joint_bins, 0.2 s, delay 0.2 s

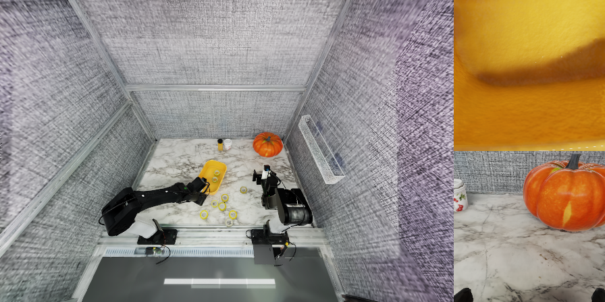R joints -1 89 12 63 -2 -2, 362 -307 98, 97 1 -24, 1 -100 3, 93. L joints -47 86 42 -28 -6 -19, 214 100 24, 29 -15 -95, -45 -89 0, 66. Camera -123 -70 878, 65 0 -76, 0 -100 0

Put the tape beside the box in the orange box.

128 128 128 128 128 128 253 128 128 128 128 128 128 184
